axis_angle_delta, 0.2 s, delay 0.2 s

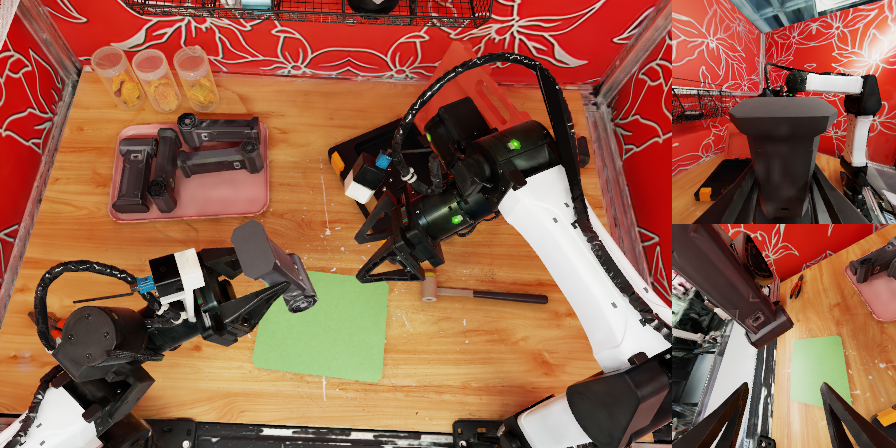R 220 -51 269, -29 78 -55, 87 -2 -49, 73. L 182 63 319, 39 -88 26, -92 -39 6, 50. Camera -2 -4 852, 41 -1 -91, 0 -100 2

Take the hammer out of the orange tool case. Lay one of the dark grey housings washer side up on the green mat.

right position: -0.5 4.0 4.4; rotation: 0.67 -0.57 0.48 35.5; gripper: 7.4
left position: -0.1 0.1 0.9; rotation: -0.71 -0.67 0.22 2.3; gripper: 0.8
